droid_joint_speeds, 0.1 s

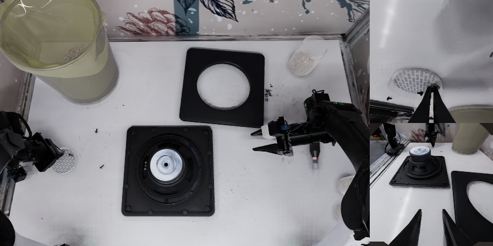R joints -6 118 77 -67 -60 -109, 335 -193 98, -5 88 -48, 100 6 0, 41. L joints 26 108 64 -42 15 -106, 318 413 16, 16 -19 -97, 75 66 -1, 7. Camera 147 2 848, 31 1 -95, 0 -100 -1

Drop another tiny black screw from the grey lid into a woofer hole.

[0.00, 0.00, 0.00, 0.00, 0.00, 0.00, 0.57, 0.02, -0.11, 0.18, -0.33, 0.00, 0.02, 1.00]
